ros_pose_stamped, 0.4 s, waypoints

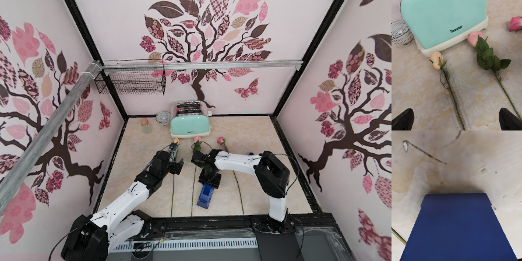R 189 -14 45, -12 3 -99, -39 -92 2, 59. L 297 171 158, 80 -26 -54, -40 -90 -17, 88. Camera -128 70 884, 64 -2 -77, -3 -100 0
right_pose: {position: {x: 0.1890, y: -0.0144, z: 0.0446}, orientation: {x: -0.978, y: 0.199, z: 0.060, w: 0.002}}
right_gripper: {position: 0.0586}
left_pose: {position: {x: 0.2975, y: 0.1712, z: 0.1576}, orientation: {x: 0.849, y: -0.222, z: 0.479, w: 0.027}}
left_gripper: {position: 0.0876}

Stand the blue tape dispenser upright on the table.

right_pose: {position: {x: 0.1922, y: -0.0150, z: 0.0708}, orientation: {x: -0.978, y: 0.199, z: 0.057, w: 0.005}}
right_gripper: {position: 0.0173}
left_pose: {position: {x: 0.2975, y: 0.1714, z: 0.1579}, orientation: {x: 0.849, y: -0.222, z: 0.479, w: 0.027}}
left_gripper: {position: 0.0882}
